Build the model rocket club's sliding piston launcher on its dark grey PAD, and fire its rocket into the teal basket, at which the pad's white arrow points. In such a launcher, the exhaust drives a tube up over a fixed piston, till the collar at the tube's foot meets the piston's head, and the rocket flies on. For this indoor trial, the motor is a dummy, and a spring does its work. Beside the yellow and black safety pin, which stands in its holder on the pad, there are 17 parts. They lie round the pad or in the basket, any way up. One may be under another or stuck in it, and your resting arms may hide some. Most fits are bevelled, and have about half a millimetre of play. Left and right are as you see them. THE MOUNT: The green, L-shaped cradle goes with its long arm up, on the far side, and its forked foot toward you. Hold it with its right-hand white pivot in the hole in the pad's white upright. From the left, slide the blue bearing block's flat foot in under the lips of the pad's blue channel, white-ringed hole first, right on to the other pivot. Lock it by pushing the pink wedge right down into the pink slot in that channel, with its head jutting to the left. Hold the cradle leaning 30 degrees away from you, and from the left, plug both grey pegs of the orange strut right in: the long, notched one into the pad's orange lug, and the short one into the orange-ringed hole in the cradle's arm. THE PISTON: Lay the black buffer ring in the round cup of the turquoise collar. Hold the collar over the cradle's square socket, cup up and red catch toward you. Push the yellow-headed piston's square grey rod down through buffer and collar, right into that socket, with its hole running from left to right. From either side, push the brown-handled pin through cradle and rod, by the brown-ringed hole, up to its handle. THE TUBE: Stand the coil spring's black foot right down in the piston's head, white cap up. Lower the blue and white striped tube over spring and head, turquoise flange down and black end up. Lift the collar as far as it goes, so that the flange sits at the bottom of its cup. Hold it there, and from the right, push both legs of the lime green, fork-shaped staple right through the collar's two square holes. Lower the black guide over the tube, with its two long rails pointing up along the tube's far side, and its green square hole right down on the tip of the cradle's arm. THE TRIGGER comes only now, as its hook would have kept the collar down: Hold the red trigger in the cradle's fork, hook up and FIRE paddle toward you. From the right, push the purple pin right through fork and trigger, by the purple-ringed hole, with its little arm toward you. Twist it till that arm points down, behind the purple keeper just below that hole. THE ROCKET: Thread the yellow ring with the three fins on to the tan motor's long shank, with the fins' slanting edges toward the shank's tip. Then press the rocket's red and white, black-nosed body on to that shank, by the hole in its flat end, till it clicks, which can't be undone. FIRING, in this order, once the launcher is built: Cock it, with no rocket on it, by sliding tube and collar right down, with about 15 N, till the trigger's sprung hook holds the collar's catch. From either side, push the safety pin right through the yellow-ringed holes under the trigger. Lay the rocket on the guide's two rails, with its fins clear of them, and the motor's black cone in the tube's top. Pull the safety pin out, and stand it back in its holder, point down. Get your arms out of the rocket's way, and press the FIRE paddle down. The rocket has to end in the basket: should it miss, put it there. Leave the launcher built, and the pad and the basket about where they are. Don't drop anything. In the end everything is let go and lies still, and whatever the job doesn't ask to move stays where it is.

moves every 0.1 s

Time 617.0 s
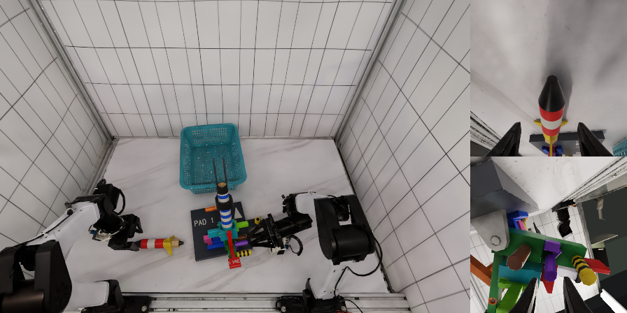C550 R512696326406523473520472406026 L417711330533594501499499600056

R496501499
R495502499
R494502498
R494502497
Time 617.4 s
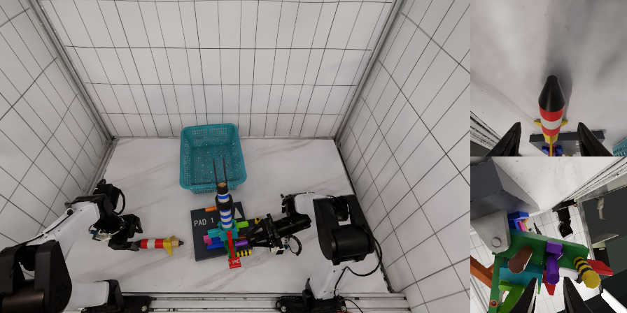C550 R511697326406523473519471406026 L417711330533594501499499600056

R494501497
R493500497
R493499497
R493499498
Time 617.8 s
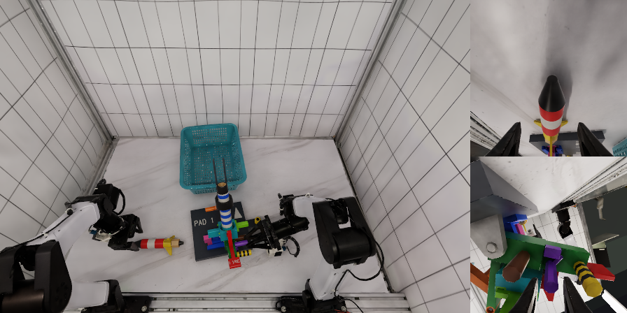C550 R509697325407523473520470407026 L417711330533594501499499600056

R493500499
R495500499
R497499499
R498498500
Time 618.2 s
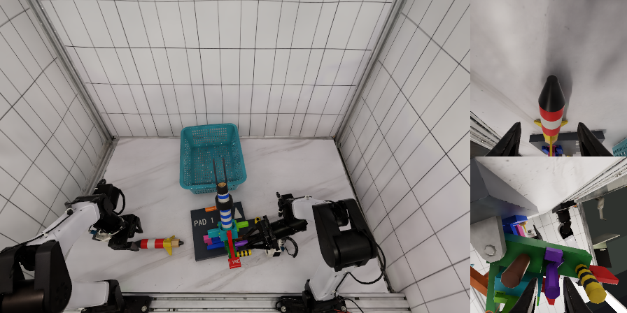C550 R508698325407523473519470407026 L417711330533594501499499600056

R498498499
R499498499
R499498499
R499498499
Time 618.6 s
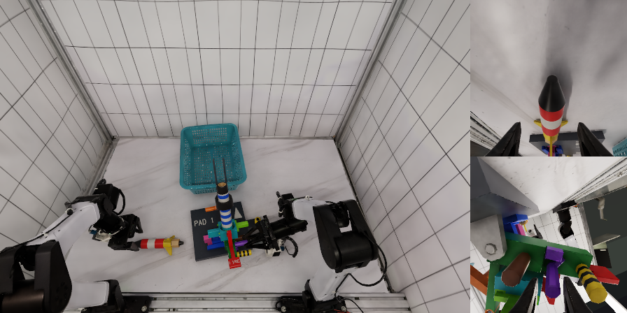C550 R508698325406523474519471406026 L417711330533594501499499600056

R499499499
hold
hold
hold
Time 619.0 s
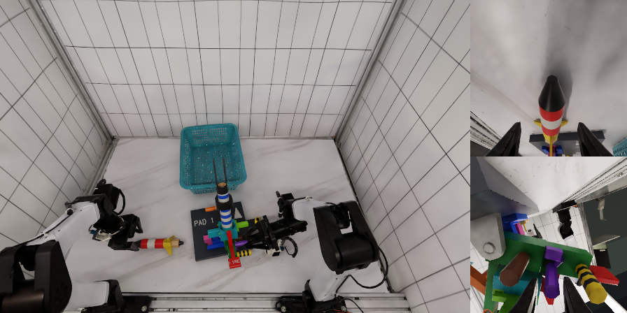C550 R507697325406523474519472406026 L417711330533594501499499600056

R500500500500500500480
R500500500500500500480
R500500500500500500490
R500500500500500500493
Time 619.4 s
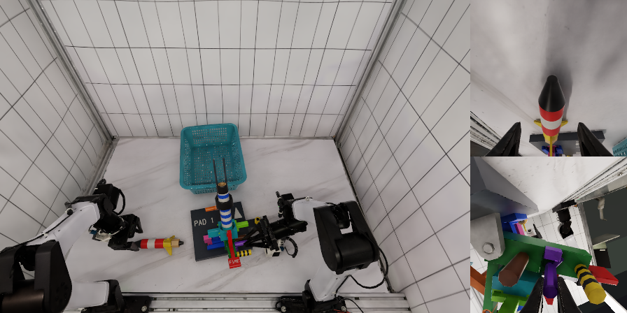C550 R507697325406523474519471406013 L417711330533594501499499600056

R500500500500500500493
R500500500500500500493
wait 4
R499500500507500501490 L501500501
R499500500514500503490 L502499502
R499499501520500504490 L503504502
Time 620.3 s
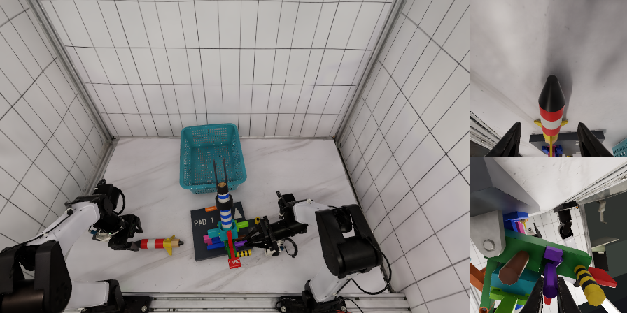C550 R507697325406524476519479404013 L417711330533594501499499600056

R499499501522500505490 L504509503
R499499501523499505490 L505515502
R498500501523499505490 L506520500
R498500502516499504490 L505517499
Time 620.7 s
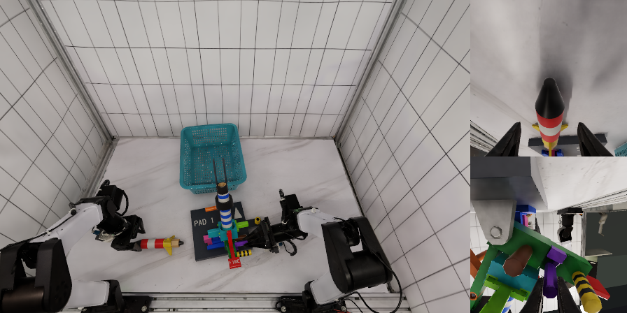C550 R508697325405525481519499402013 L418714331533594502500498600056

R498499502517499504490 L504515500
R498499502516499504490 L503513502
R499499502516499504490 L503514500
R499499502517499504490 L503514499
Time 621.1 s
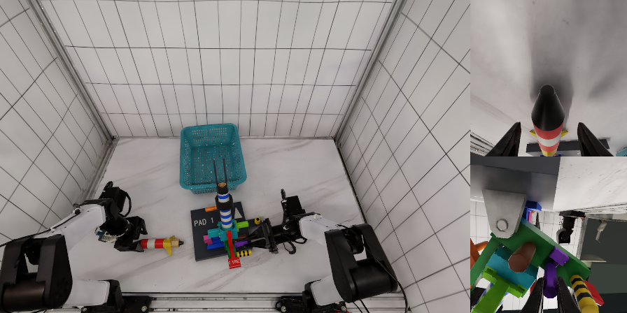C550 R507697325404524485519514403013 L419717332533594502500498600056

R499499502518499504490 L504513499
R499499501519499504490 L503512498
R498499502521499505490 L503512498
R498499502524499505490 L502512498
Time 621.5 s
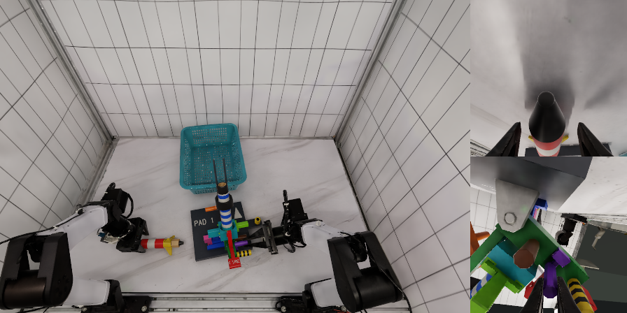C550 R507697325404523488519528406013 L420719332533594502500498600056

R498499502518499504490 L502510498
R499499502512499503490 L502507498
R499499502506499502490 L501505498
R499499502505499501490 L501505497
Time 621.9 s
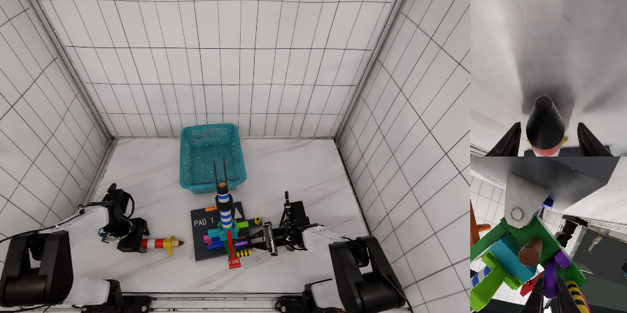C550 R507697325403522491518539410013 L420720332533594503500497600056

R499499502505499501490 L501505496
R499499501505499501490 L501505496
R499499501504499501490 L501505496
R499499501504499501490 L501503498
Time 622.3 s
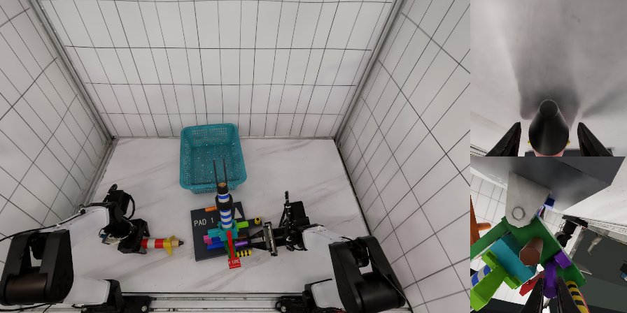C550 R507697325403522491518541411013 L420721331533594501499499600056

hold
hold
hold
hold
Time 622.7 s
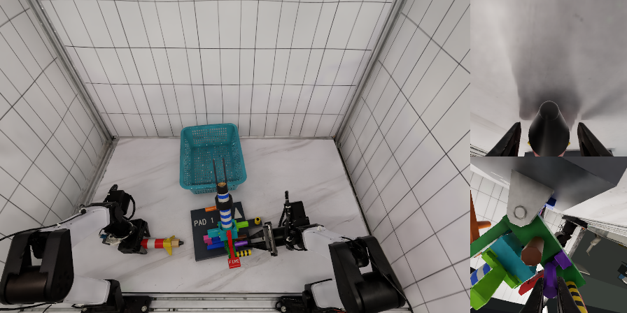C550 R507697325403522491518543412013 L420722331533594501499499600056

L500500499500500500466
L500500499500500500466
L500500499500500500482
L500500500500500500490
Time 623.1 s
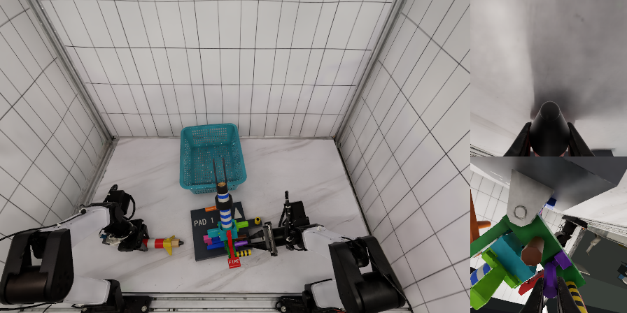C550 R507697325403522491518543412013 L420722331533594501499499600033

L500500500500500500490
L500500500501500500490
hold
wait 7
L499482499
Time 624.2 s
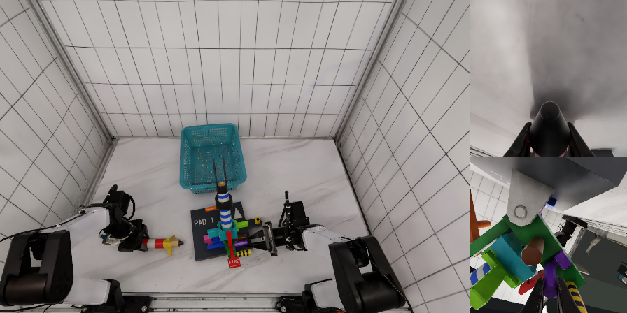C550 R507697325403522491518544412013 L420722331533594502499498600033

L499465499
L506445509500497493490
L513431522502494487490
L519427526501491481490
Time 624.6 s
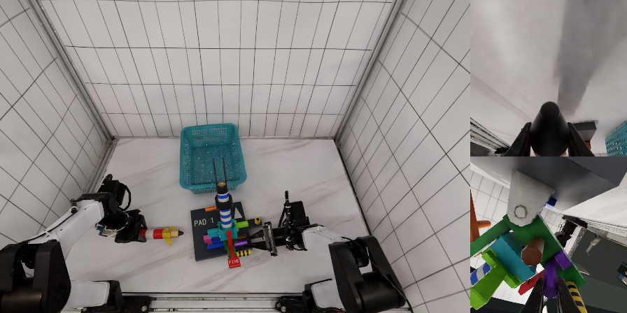C550 R507697325403522491518544412013 L422707336538592507496494600033

L522427522499489477490
L524427518499492476490
L526427518500496476490
L529428520504503479490
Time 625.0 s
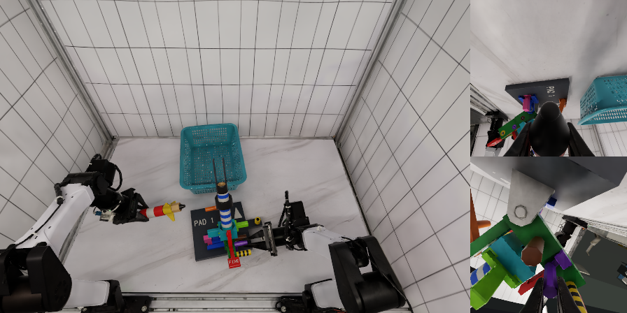C550 R507697325403522491518544412013 L428686345554583514489491599033

L531430521507509483490
L533437520511515488490
L535444517513519491490
L534453514515521494490
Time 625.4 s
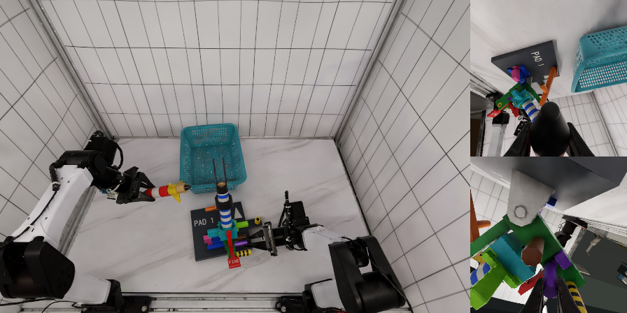C550 R507697325403522491518544412013 L436669352563576516498482598033

L532458513516522496490
L531462512517523498490
L530464512518523498490
L530468510518523499490
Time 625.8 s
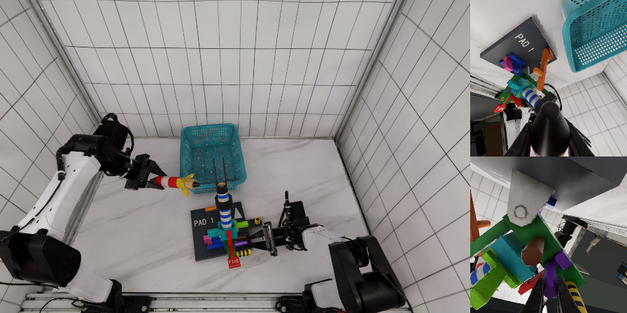C550 R507697325403522491518544412013 L447658357567573513521465591033

L530470508519523500490
L531472507520523500490
L531473507520522501490
L530475508521522501490
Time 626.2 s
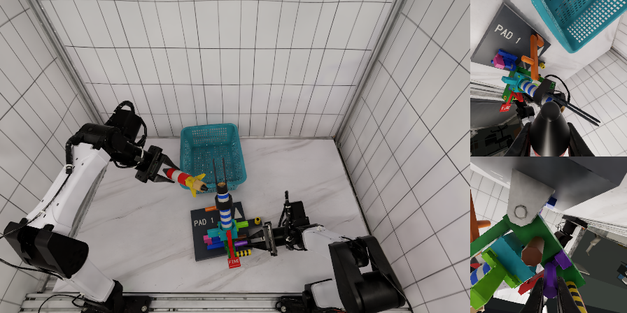C550 R507697325403522491518544412013 L457650358569572509540452578033

L530476508521521502490
L529478507522521502490
L529479507522521502490
L529479506523521501490
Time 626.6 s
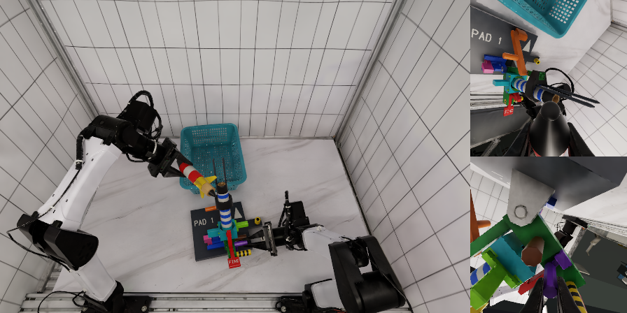C550 R507697325403522491518544412013 L467645359570572507556440558033

L529479506524521501490
L529479505524520501490
L529479505525520500490
L528479505526519500490
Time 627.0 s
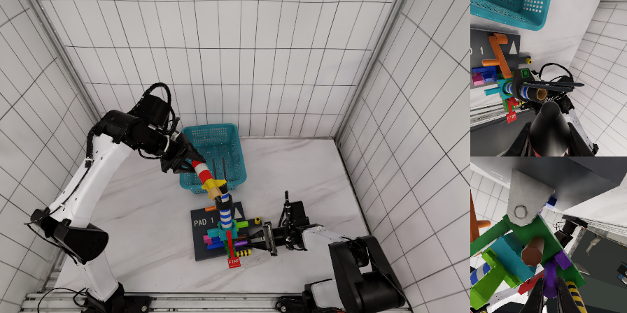C550 R507697325403522490518544412013 L477640359570571507565432533033

L527479506526519500490
L526478508528518499490
L526477510528518498490
L524478510529517498490
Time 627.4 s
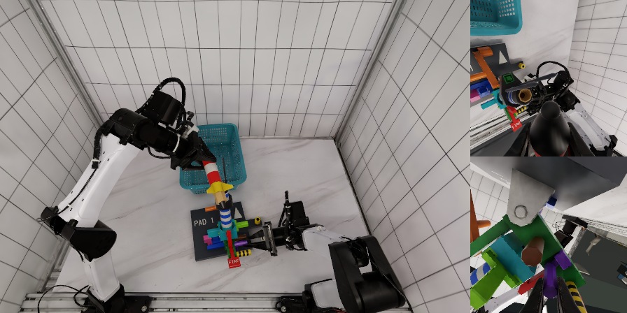C550 R507697325403522490518544412013 L485635358571570508569428506033

L524475514531517497490
L520476518532515497490
L518475522533513497490
L512475525530510497490
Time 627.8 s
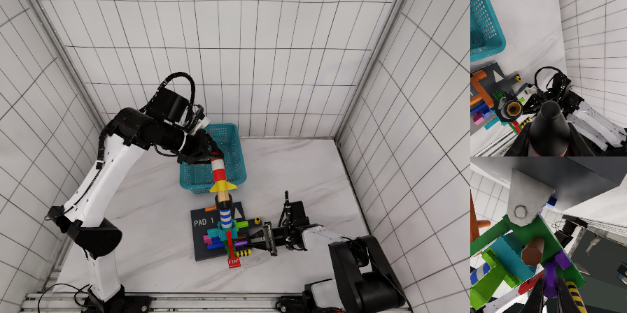C550 R507697325403521490518544412013 L489632360573567513568429481033

L509475525528507496490
L506474525526506496490
L503475524525505496490
L499471529529505496490
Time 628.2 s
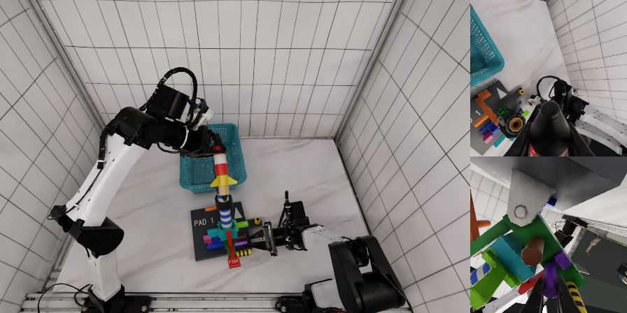C550 R507697325403521490518544412013 L491629364574565518566433467033

L495467535533504495490
L491467539536503496490
L489466537537502497490
L492462526533502496490
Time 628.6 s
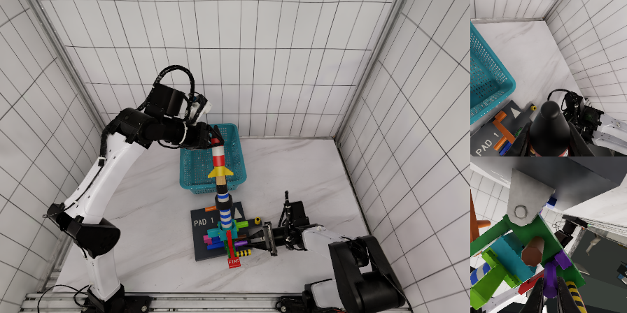C550 R507697325403521490518544412013 L489630373574560529566443451033

L495465515528502495490
L498472507523501494490
L498478504519501495490
L500477505517500495490
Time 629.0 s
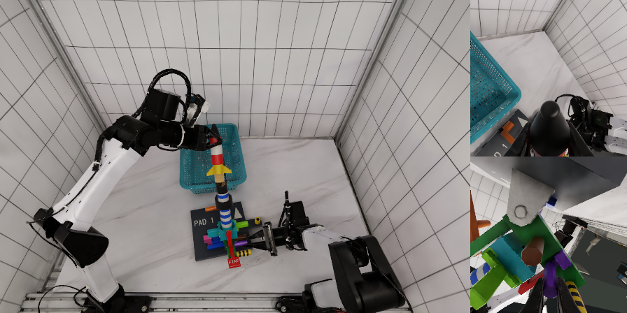C550 R507697325403521490518544412013 L488630374575556535565448445033

L501480504515501495490
L501483504513500496490
L499486504512500497490
L499489504511500498490
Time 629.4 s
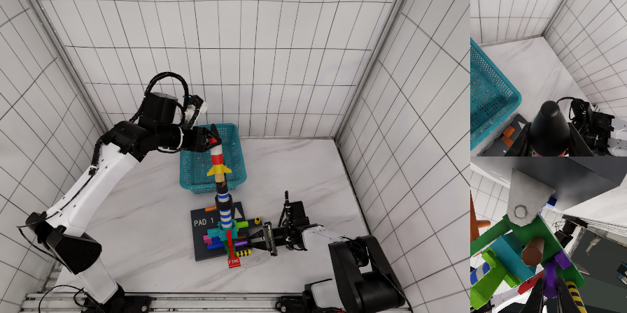C550 R507697325403521490518544412013 L488629374576552538564449442033

L500490504510500498490
L500490503509500499490
L500490503507501499490
L500488502507501499490
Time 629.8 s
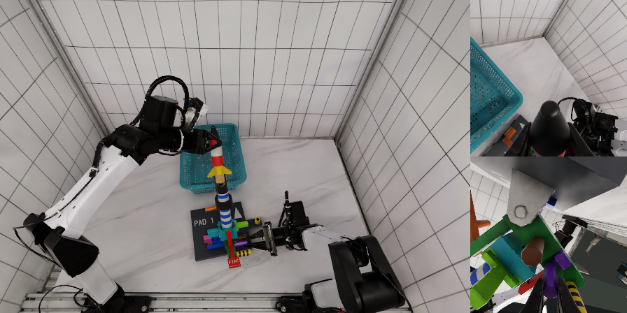C550 R507697325403521490518544412013 L488631374576552538564449442033

L500483503508501498490
L500483503508501498490
L500483503508500498490
L500483503507500498490
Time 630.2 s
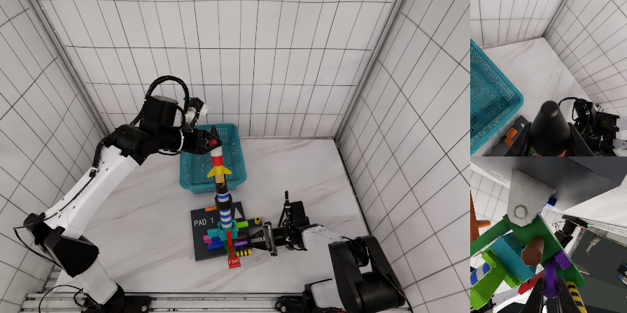C550 R507697325403521490518544412013 L488631375576552539564451440033

L500484503506500498490
L500486502505500498490
L500488501504500498490
L500493500
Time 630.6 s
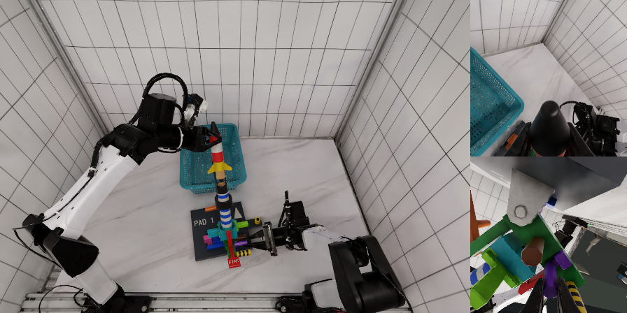C550 R507697325403521490518544412013 L488628375577549541563453438033

L500497499
L499498499
hold
hold
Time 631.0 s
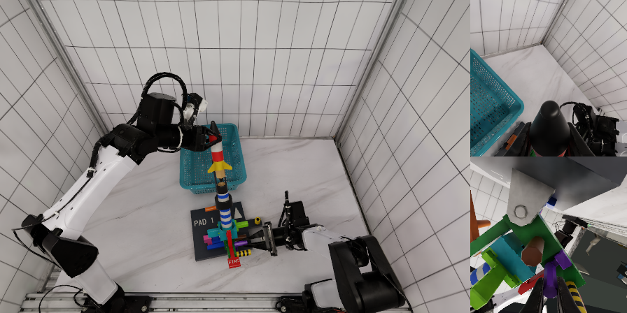C550 R507697325403521490518544412013 L488627375577548541563453438033

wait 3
L500501497499499501490
R501501501 L500502494499498502490
L499504494499498502490
L500507493
L499510496498498502490
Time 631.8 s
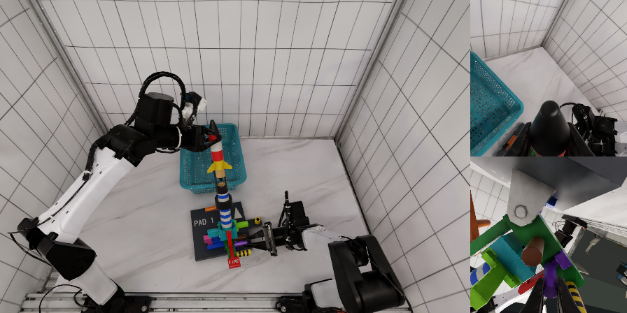C550 R507697325403521490518544412013 L487624373577547543563455437033

L500515499496498502490
L501516501496499502490
L502516502496499502490
L502515502496499502490
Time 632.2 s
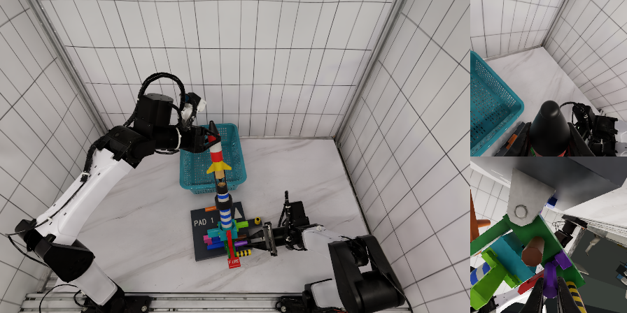C550 R507697325403521490518545412013 L487625373576548544564456437033

L502515502496499502490
L502513501496499501490
L501510501497499501490
L501506501
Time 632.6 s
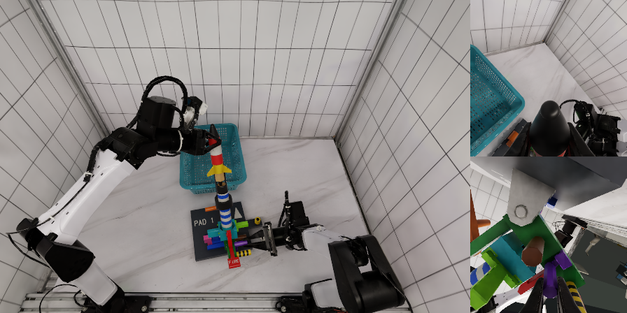C550 R507697325403521490518545412013 L487628373575550543565455439033

L501501502
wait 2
R502500501 L502504501499501500490
R502500501 L502507502498501500490
R503501501 L502508502497501500490
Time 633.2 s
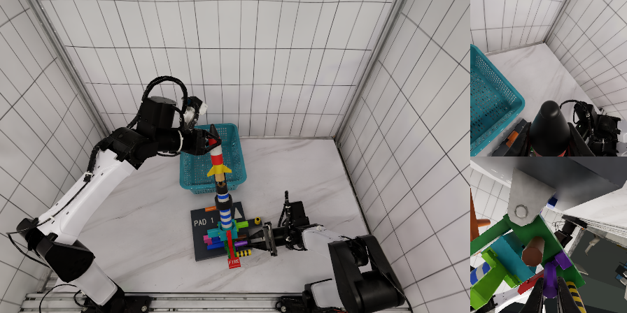C550 R507697325403521490519545413013 L487628373575550543565454439033

R503500501 L503511500497501500490
R502500500 L503513499497501500490
R502500500 L503513498
R502500500497501499490 L502508497
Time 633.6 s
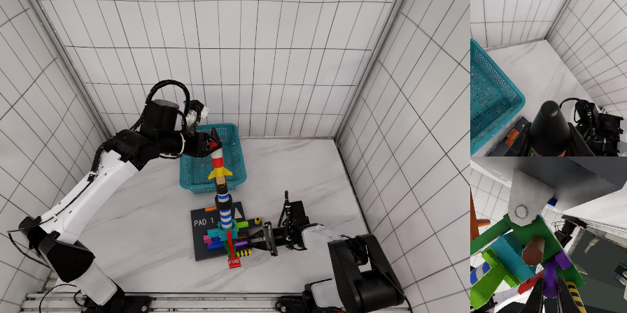C550 R507697325403521490519545413013 L488632373575552542566453441033

R502500500497501499490 L502502496
L501501496
L500500496
L499499495
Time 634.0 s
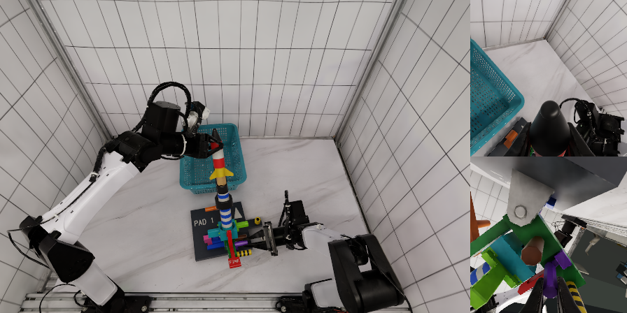C550 R507697325403522490519544412013 L489633373575551542565453441033

L499499495
L498499495
L498499496
L498499496
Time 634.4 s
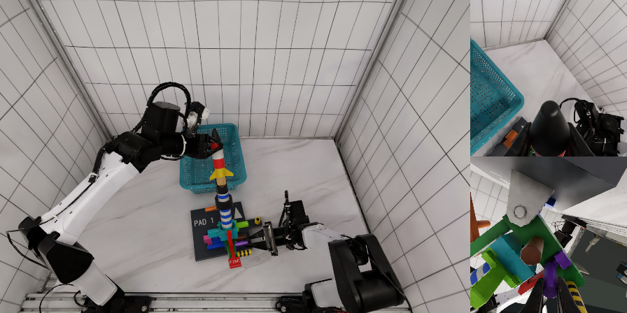C550 R507697325403522490519543412013 L488633373575551542565453441033

L499500497
L499500497
L499500498
hold
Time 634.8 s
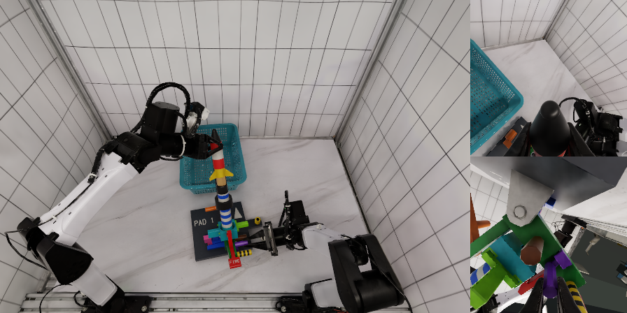C550 R507697325403522490519543412013 L488632373576551541565452440033

hold
hold
R499500500 L500500499500500500514
R498499500 L500500499500500500514
L490494494500499500511
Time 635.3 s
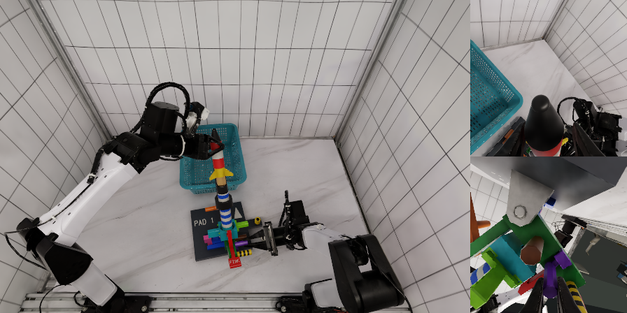C550 R508697325403522490519543412013 L488632372576550541564452440046

L479488488
R499500501500500500514 L472485478498501502491
R499500501501500500514 L469485471497502504491
R507498501501500500512 L485501468495506508483
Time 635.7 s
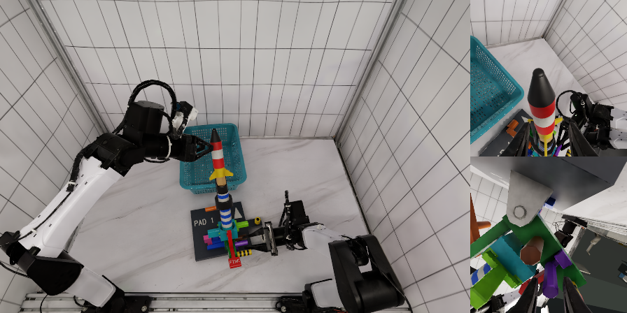C550 R508697325403522490519542411026 L482627366576551541564452440038

R515497502 L502515466494508511488
R520495503 L513526468493510513494
R523494497498500499513 L518532468493510515488
R522495486493499499513 L516534471494509516488
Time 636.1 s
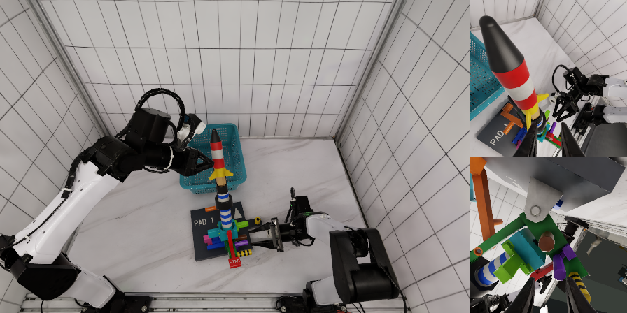C550 R513695328403523493517544412035 L485632353574561528561455434018

R521494479490498498507 L514534476495507516493
R516492473487498498500 L512537477495507517492
R513489468485498496500 L511541477495507518492
R510489466484497496500 L509541479495507518500
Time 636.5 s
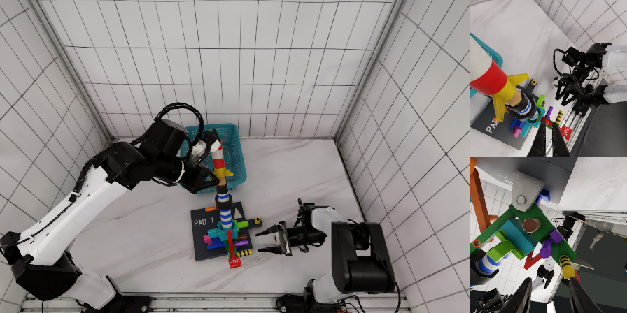C550 R518692323403522491516536408039 L490638342569570518558461429004

R507491474488497496500 L506544477495507519496
R505495482491497497500 L502547476495507520500
R503498488494498497500 L500546477496507519500
R503500492495498497500 L496546476496507520500
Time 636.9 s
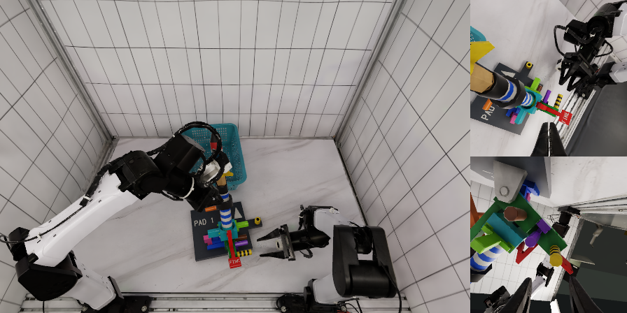C550 R519690319403522489518530406039 L492648332560580509556466424000

R503500494496499497500 L492545476496507520500
R503501494496499498500 L490544476497507519500
R502501496496499498500 L485544476497507519500
R501500497497499499500 L481543476497507519500
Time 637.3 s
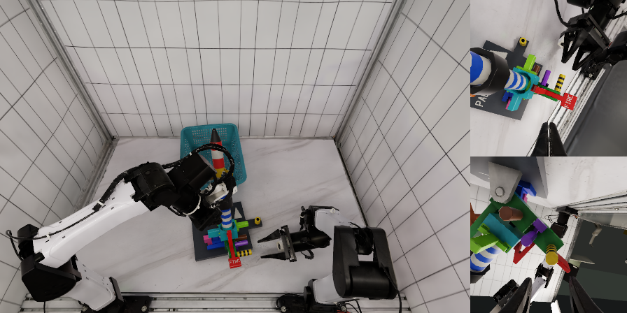C550 R519690317404524488519528406039 L490660323547588500553472420000

L479537477498507517500
L482526483499505513500
L483521486499504511500
L484518489500503510500
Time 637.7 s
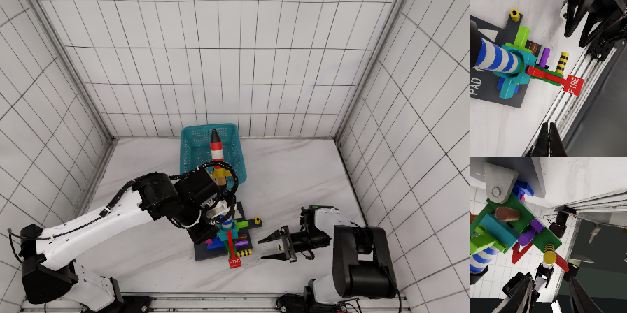C550 R519690317404524487520526406039 L486668317537593495551475417000

L483519488500503511500
L484517489500503510500
L486515491500503509500
L487513494500502508500
